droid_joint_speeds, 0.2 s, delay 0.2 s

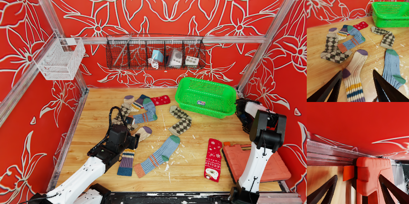R joints -15 127 92 -75 47 65, 300 -519 56, -43 -63 -64, -80 -6 59, 91. L joints -26 56 30 -11 -6 -3, 288 180 137, 76 -27 -59, -34 -94 0, 70. Camera -133 65 875, 65 1 -76, 0 -100 -1

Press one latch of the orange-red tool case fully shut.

[0.00, -0.01, -0.04, 0.05, -0.01, -0.03, 0.00, 0.00, 0.00, 0.00, 0.00, 0.00, 0.00, 0.23]
